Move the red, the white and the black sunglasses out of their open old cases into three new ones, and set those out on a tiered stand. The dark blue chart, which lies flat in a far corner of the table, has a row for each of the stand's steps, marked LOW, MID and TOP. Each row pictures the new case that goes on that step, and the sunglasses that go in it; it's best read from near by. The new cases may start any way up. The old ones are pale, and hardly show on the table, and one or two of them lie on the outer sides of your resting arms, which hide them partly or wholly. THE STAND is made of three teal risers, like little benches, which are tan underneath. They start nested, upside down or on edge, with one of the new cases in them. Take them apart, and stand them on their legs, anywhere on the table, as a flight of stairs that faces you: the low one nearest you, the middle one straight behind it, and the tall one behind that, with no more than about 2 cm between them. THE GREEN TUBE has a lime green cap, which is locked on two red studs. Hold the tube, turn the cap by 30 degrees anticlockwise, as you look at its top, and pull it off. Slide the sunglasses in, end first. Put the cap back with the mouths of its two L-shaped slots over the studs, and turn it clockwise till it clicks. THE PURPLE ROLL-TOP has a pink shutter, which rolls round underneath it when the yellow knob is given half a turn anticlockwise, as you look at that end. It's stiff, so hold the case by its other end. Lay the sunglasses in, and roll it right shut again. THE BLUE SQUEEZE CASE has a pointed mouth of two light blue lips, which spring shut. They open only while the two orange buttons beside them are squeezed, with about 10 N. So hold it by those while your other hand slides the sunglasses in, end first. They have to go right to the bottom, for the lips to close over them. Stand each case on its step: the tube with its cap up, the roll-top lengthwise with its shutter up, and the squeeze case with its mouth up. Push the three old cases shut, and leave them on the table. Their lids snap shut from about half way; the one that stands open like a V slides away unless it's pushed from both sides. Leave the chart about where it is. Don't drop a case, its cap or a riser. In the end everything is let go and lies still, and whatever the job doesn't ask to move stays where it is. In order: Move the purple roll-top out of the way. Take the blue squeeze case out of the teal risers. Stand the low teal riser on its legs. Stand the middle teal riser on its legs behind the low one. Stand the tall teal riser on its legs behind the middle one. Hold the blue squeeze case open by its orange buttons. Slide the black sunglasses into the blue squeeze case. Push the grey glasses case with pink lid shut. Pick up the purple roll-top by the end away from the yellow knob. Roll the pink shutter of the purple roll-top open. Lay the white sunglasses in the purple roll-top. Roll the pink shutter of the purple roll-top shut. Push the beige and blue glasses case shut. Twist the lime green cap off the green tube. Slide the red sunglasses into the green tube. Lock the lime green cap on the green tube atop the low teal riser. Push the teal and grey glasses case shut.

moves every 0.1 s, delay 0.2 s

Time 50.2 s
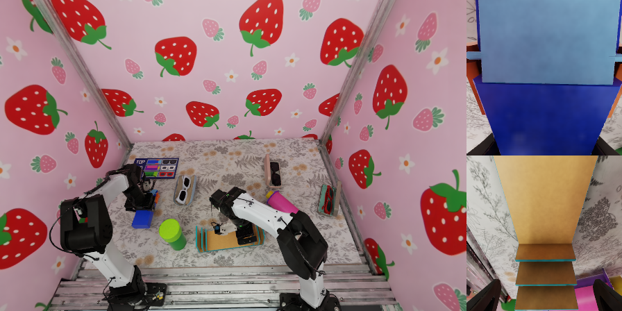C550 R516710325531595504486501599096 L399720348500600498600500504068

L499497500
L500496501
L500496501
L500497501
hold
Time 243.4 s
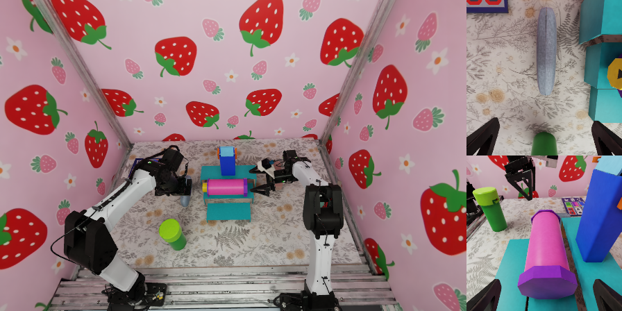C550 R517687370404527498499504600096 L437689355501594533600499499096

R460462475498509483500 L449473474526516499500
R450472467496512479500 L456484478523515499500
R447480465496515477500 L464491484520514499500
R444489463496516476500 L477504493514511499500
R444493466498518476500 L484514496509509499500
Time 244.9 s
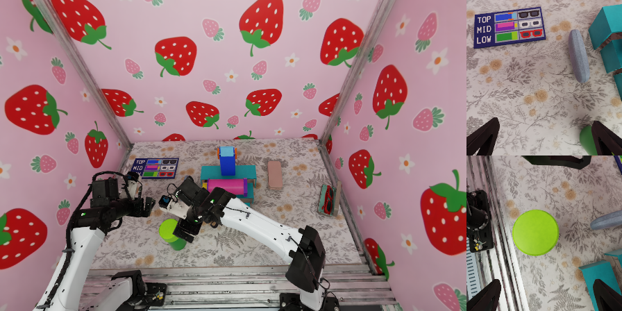C550 R453679316449585510525503597096 L412682341509577563599500486096

R482511501503504497500
R489504504503503499500
R491498504504502501500
R491495504504501502500
R491495503504501502500
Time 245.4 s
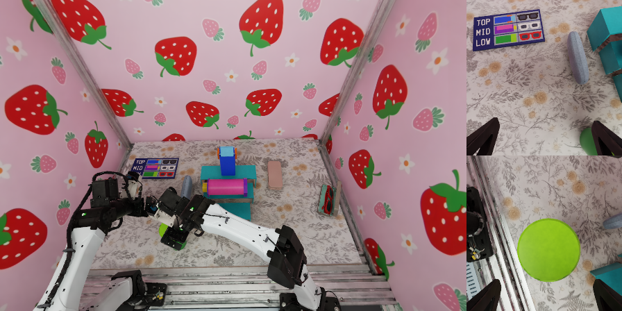C550 R448685315455588511529503596096 L412682342509576564599500485096

R490495503503500502500
R491496502503500502500
R493499502
R496502501
R497501502
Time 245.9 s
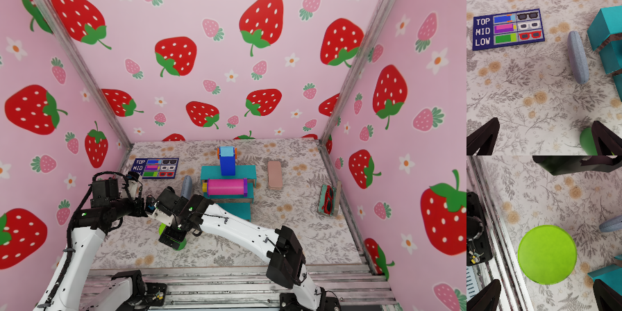C550 R446683315454588514529501596096 L412682342509576564599500485096

R498501501
hold
hold
hold
hold
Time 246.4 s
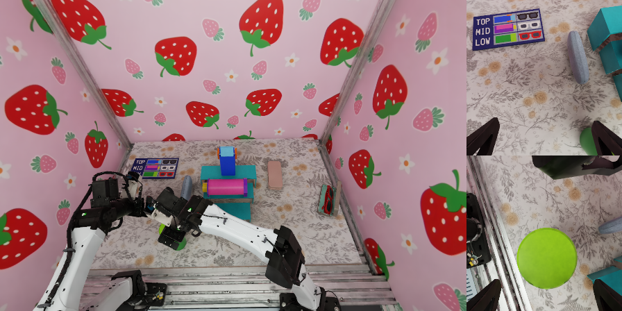C550 R446684316453587514529500596096 L412682342509576564599500485096

hold
R494508502
R488515504500500501500
R487515504
R487516504
R489514503
R492509502
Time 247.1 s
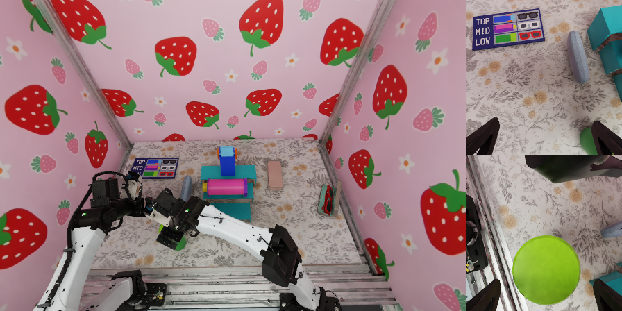C550 R443688317453587514529500596096 L412682341509577564599500485096

R496507501
R498504499
R499504499
R500505499
R501504499
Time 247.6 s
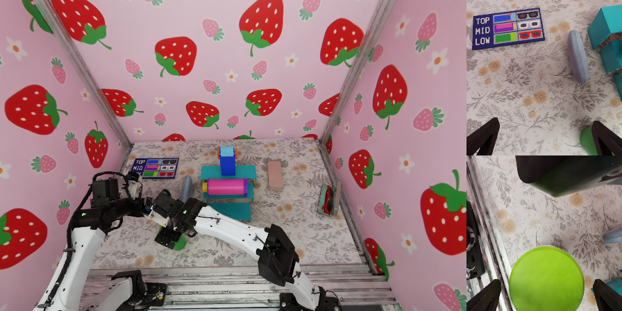C550 R440689318451586515529500596096 L412682341509577563599500486096

R501504499
R501504499
R501503499
R500503499
R500502500
hold
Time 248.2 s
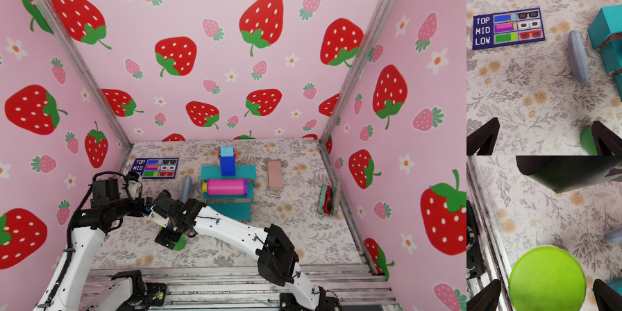C550 R441690317452587515529500596096 L412682341509577563599500486096

hold
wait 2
L490497502503501500500
L480494503507502500500
L468493503510500499500
L469491503512500499500
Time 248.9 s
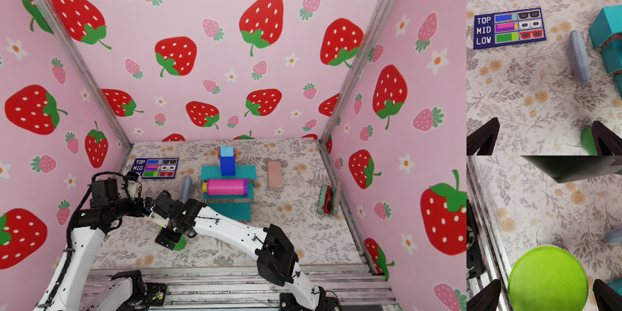C550 R441691317452587514529500596096 L407683341507576564599500490096

L475488504513502500500
L487486506511504501500
R499501501 L491487506510504501500
R498503501 L491489505508502501500
R497505501 L488492503507500500500
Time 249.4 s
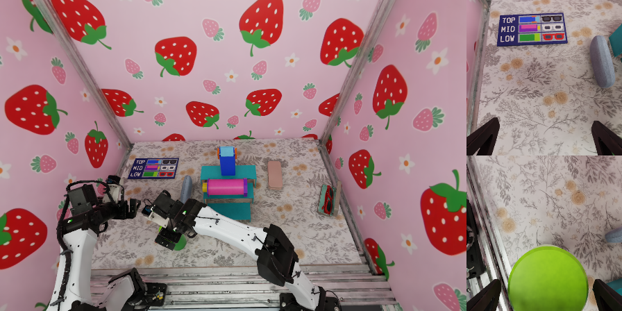C550 R441691317452587514529500596096 L396682340504572570600499494096

R497506502 L490493503506500500500
R497506501 L492494503505501500500
R498505501 L496493503505502500500
R498505501 L498494504504503500500
R498507501 L501494504504503501500
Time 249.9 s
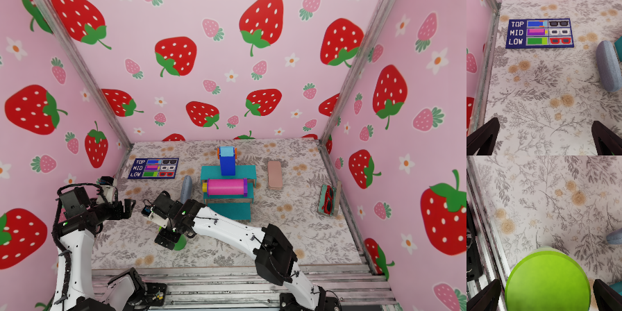C550 R440692318452587514529500596096 L392682340502570571600499498096

R498510501 L502494505504503501500
R499511500499500499500 L502493504504503501500
R499508500 L502493504504503501500
R500504500 L502494503503502500500
L501496503
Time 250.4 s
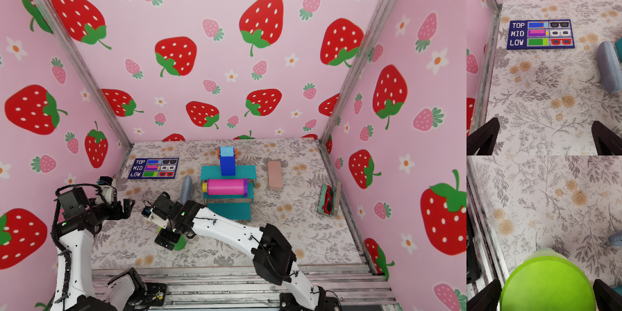C550 R439695318453587514529500596096 L392682340503569573600499497096

L500497502
L500497501
hold
hold
hold
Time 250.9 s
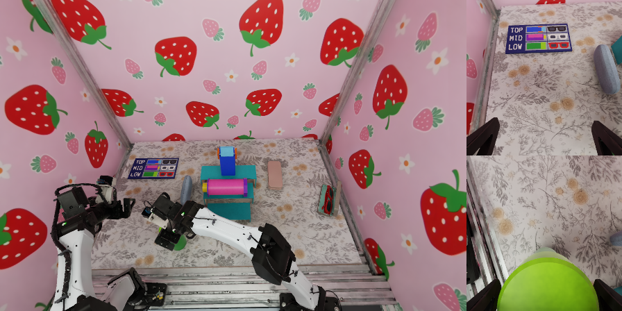C550 R439695318453587514529500596096 L392681341504568574600499496096

R500500500500500500460
R500500500500500500460
R500500500500500500460
R500500500500500500460
R500500500500500500460
R500500500500500500460
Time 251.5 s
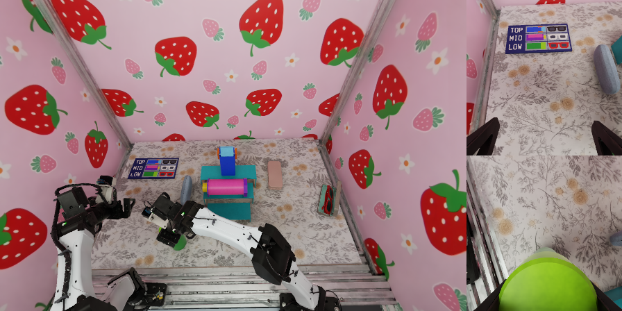C550 R439695318453587514529500596075 L392681341504568574600499496096

R504493499499500498490
R507485497499500496490
R505470499499500498490
R500456501499501502490
R501452503496503507490 L508493495501504501500
R506456505491506510490 L517488490501508501500
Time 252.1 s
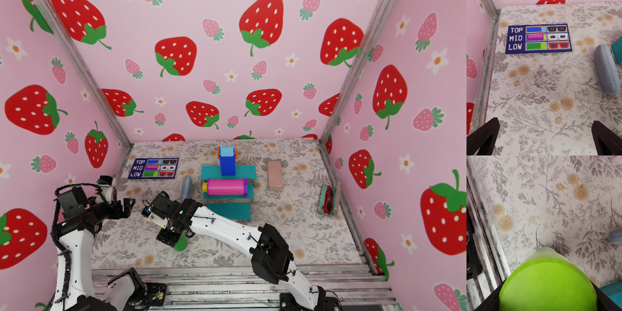C550 R439689318454588513530501595075 L392681341504567574600499496096

R515463509483510514490 L536481483505517502500
R522459516478515519490 L551477478509524503500
R529452523475519524490 L567480472512530503500
R529442524476521529490 L575483468513533503500
R526437523476521532490 L580493470514534501500
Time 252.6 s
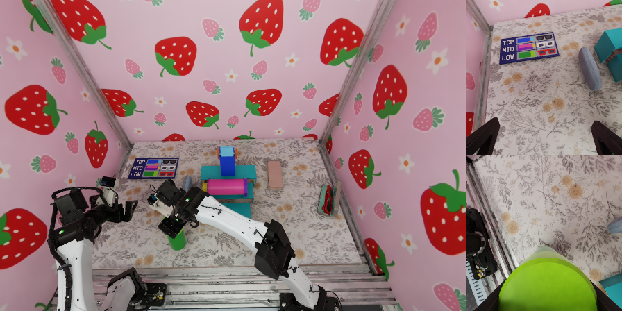C550 R448687325449586502547526584075 L407669334516557580596508475096

R523438522477520534490 L580502473514534498500
R522444522477519533490 L572511481512529497500
R524450523477519532490 L562514490512523496500
R522455522480517530490 L548519499510515496500
R521458520484515528490 L537523506509509495500
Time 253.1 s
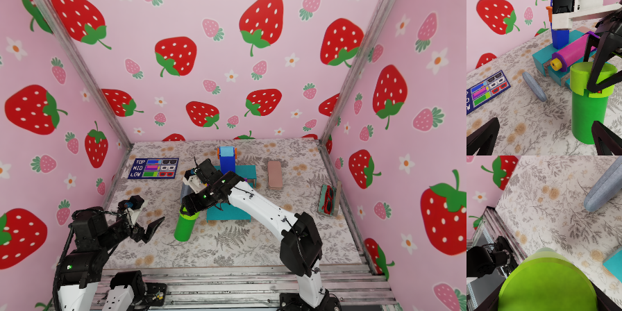C550 R461680336430572498560559554075 L437669323552542574575518437096

R515464513490510523490 L524529510504503497500
R510469506495506518490 L517533510501501498500
R502467501500501515490 L508521509
R498464498503498513490 L503511509502498499500
R496461498505497512490 L500503508502497499500
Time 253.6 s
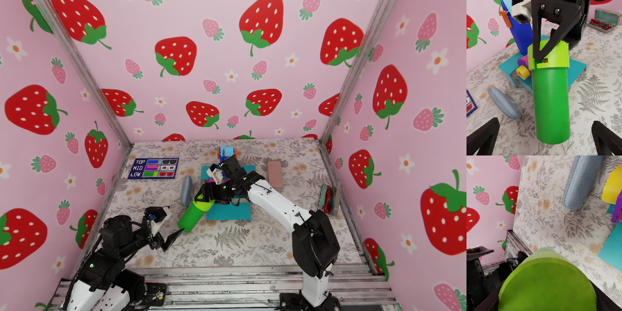C550 R470683343422562500560576527075 L449681323563539567566518427096

R497462498506497511490 L500503507
R498463498506497510490 L500506505
R498463498506497510490 L500507504
R499467498505497509490 L500508503
R498477499504498506490 L500506502
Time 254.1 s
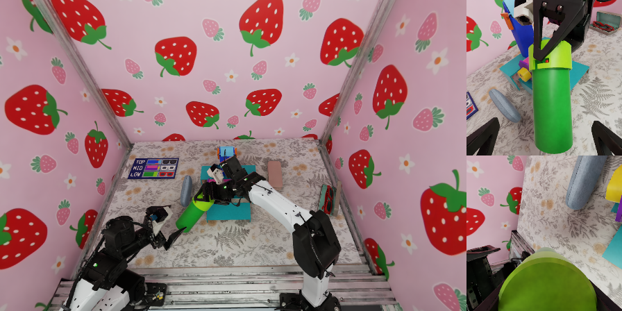C550 R469677343418557500554579529075 L449680324562537569568519429096

R498489500502499503490 L500503501
R498498501
R499500502
R499501502
R499500502
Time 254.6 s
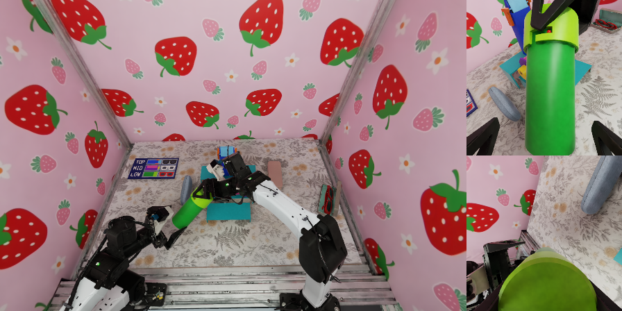C550 R469673342415553500550580532075 L449681325562537569568519429096

R499501502
R499502501
R500504501
R500505500
R500505500
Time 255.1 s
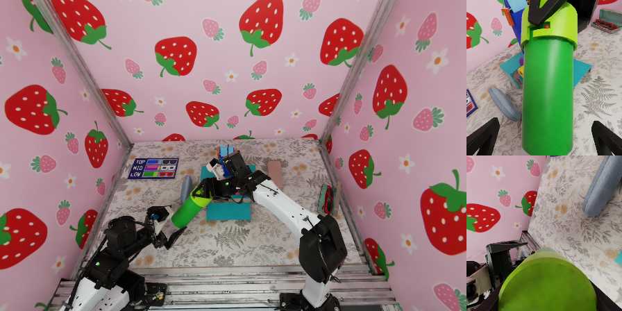C550 R469672343415552500550580532075 L449681325562537569568519429096

R500505500
R500505500
R500505500
R500505501
R500505501
R500505501
R500504500
R501502500
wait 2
L505500505502499499500
L510500511504498497500
L512502514504498497500
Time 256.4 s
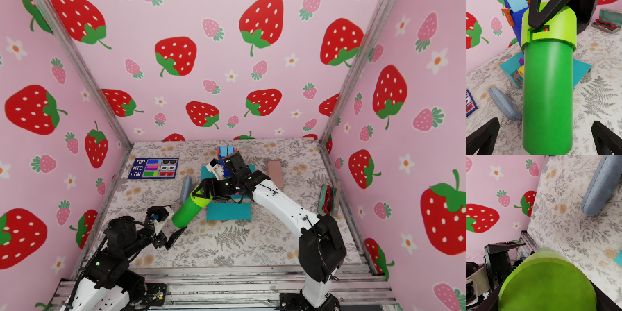C550 R469672343415553501550580532075 L450682325562537569567519428096

L509500516503496497500
L507495516504496497500
L507493516505497497500
L507494516504497498500
L506495514504497498500
